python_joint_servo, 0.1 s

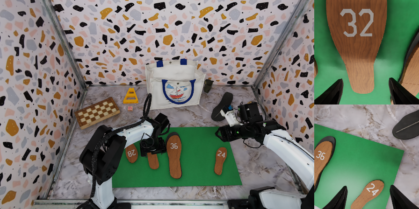R joints 9 70 51 -40 -11 -4, 290 -221 152, 46 27 -85, 33 -94 -12, 68. L joints -38 105 66 -52 3 -46, 247 104 43, -2 -5 -100, 14 -99 5, 71. Camera -139 95 883, 64 -1 -77, -3 -100 -1
right.servo_j([0.162, 1.219, 0.885, -0.704, -0.200, -0.077])
right.gripper.move(0.068)
left.servo_j([-0.658, 1.824, 1.156, -0.899, 0.050, -0.797])
left.gripper.move(0.071)

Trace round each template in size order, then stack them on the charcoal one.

right.servo_j([-0.003, 1.123, 0.778, -0.547, -0.286, -0.344])
right.gripper.move(0.069)
left.servo_j([-0.665, 1.856, 1.121, -0.852, 0.004, -0.847])
left.gripper.move(0.072)
